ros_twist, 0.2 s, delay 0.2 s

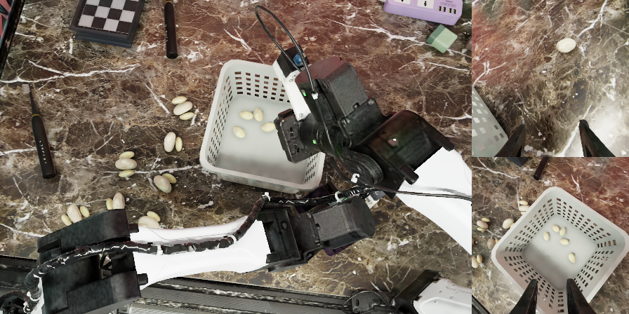R 280 -87 215, 49 36 -79, 46 -88 -11, 29. L 173 -193 87, 43 -55 -72, -83 -55 -9, 52. Camera -10 -7 883, 33 0 -94, -1 -100 -1

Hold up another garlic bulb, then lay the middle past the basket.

right_twist: {linear: {x: 0.000, y: 0.000, z: 0.000}, angular: {x: 0.00, y: 0.00, z: 0.00}}
right_gripper: {position: 0.029}
left_twist: {linear: {x: -0.065, y: 0.128, z: 0.018}, angular: {x: 0.13, y: 0.04, z: -0.19}}
left_gripper: {position: 0.053}
